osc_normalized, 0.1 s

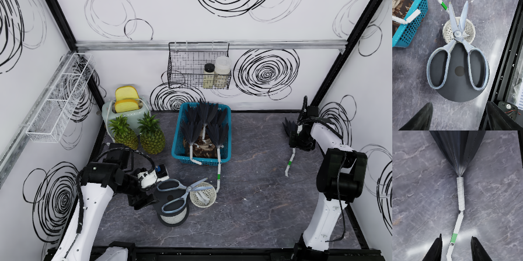R 457 -404 90, 28 -11 -95, -30 -95 2, 37. L 187 207 220, 16 -50 -85, -95 -33 1, 66. Camera -123 60 929, 63 0 -78, -1 -100 0

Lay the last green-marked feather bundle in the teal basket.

[0.002, -0.015, -0.004, 0.002, -0.001, -0.005, 0.18, 0.000, 0.000, 0.000, 0.000, 0.000, 0.000, -0.39]
